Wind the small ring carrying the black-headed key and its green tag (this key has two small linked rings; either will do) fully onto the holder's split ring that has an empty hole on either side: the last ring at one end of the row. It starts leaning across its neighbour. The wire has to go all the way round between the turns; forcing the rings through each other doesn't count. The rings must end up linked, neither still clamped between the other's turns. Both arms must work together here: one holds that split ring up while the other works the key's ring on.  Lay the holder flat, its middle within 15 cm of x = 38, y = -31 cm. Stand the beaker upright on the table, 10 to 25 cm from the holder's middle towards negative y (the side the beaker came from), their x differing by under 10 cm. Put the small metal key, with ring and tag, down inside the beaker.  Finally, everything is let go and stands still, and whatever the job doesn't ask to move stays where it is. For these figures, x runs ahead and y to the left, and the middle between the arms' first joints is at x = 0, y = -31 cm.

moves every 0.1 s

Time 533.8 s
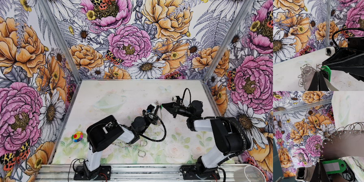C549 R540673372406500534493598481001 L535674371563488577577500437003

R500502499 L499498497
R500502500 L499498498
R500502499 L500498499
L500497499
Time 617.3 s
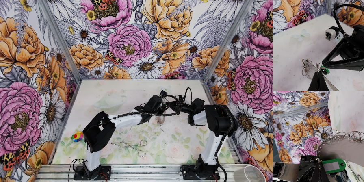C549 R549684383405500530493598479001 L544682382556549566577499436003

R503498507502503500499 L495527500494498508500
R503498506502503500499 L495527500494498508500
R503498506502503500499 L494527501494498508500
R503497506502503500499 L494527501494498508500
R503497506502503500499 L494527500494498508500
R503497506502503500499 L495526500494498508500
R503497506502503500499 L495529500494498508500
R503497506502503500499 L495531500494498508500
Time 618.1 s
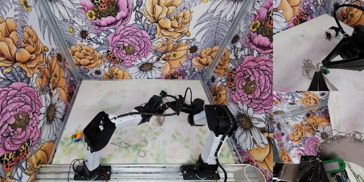C549 R549684383405500531493598479001 L544682382556549567577499436003

R503497506502503500499 L494533500494498508500
R502497506502503500499 L494535500494498508500
R501497505 L493535500493498508500
R501498504 L492535499493498509500
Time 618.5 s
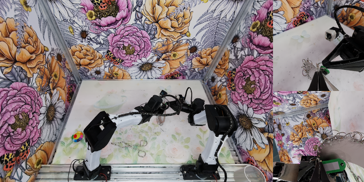C549 R550684384405500532493598480001 L544682383557548567577499436003

R501498503 L492536498492498509500
R501498502 L492536497492498509500
R501498502 L492536497492498509500
R500498502 L492536497492499509500
R500498502 L492536497492499509500
R501498502 L492536497492499509500
R501498502 L493536496492499509500
R501498502 L493538496492499509500
R500498502 L493540495492499509500
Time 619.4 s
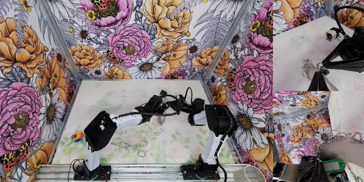C549 R550684385405500533493598480001 L545682383557547567577498436003

R500498501 L492541495492499510500
R499498501 L491543495492499510500
R499497500 L491543495492499510500
R499497499 L490542494491499511500
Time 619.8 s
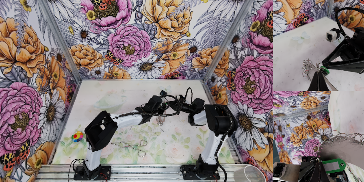C549 R550685385406500534493598480001 L545682384558545568577498436003

R499497499 L490542494491499511500
R499496499 L490542493491499511500
R499496499 L490542493491499511500
R498496499 L490542493491499512500
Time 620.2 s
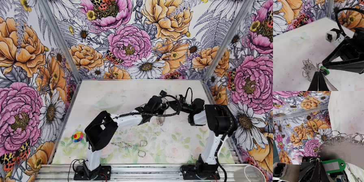C549 R550685385406500534493598480001 L545683384558545568577498436003

R498496499 L490542493491499512500
R499496499 L490542493491499512500
R499496499 L490542494491499512500
R498496499 L490542493491499512500
R498496499 L490542493491499512500
R498496499 L490541493491499512500
R498496499 L490541493491499512500
R498496499 L490542493491499512500
R498496499 L490542493491499512500
R499496499 L490541493491499512500
R499496499 L490541494491499512500
R499497499 L490542493491499512500
R499496499 L490541493491499512500
R499496499 L490541493491499512500
R499496499 L490541493491499512500
R499496499 L490542493491499512500
R499496499 L490542493491499512500
R499496499 L490541493491499512500
R499496498 L490541493491499512500
R499496498 L490541493491499512500
R499497498 L490541493490499512500
R499497498 L490541493490499512500
R499497498 L490541493491499512500
R499496498 L490541493491499512500
R499497498 L490540493491499512500
R499497498 L490541493490499512500
R499497498 L490541493490499512500
R499497498 L490541493490499512500
R499497498 L490541493491499512500
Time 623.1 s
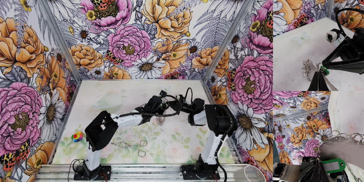C549 R551685385406500534493598479001 L545683384558545568577498436003

R499497499 L490540493491499512500
R499497498 L489540492490499512500
R500497498 L489540492490499512500
R500497498 L489540492490499512500
R499497498 L489539492490499512500
R499497498 L490537492491499512500
R499497498 L490536493491499512500
R500497498 L490535493491499512500
R500497498 L490534493491499512500
R500497499 L490533493491499511500
R499497499 L490532493491499511500
R499497499 L490531493492499511500
R500497499 L491529494492499511500
R500497499 L491529494492499511500
R500497499 L491528494492499511500
R499497499 L491527494492499511500
R500497499 L491526494492499511500
R500497499 L491525494492499511500
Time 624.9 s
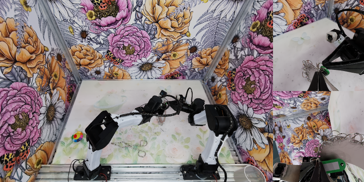C549 R551685385406500535492597479001 L545683384558544569577497437003

R500497499 L491525494492499511500
R499497499 L491524494493499510500
R499497499 L491523494493499510500
R500497499 L491523495493499510500
R500497499 L491522495493499510500
R500497499 L491521495493499510500
R499497499 L491521495493499510500
R500497499 L492520495493499510500
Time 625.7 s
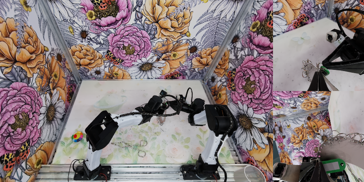C549 R551684386406500535492597479001 L545682384558545568577498437003

R500498499 L491520495493499510500
R500498499 L492519495494499510500
R499498499 L491519495494499509500
R499498499 L491519495494499509500
R499498499 L492518495494499509500
R500498499 L492518495494499509500
R500498499 L492517495494499509500
R500498499 L492517495494499509500
R499498499 L492516495494499509500
R499498499 L492516495494499509500
L492516495494499509500
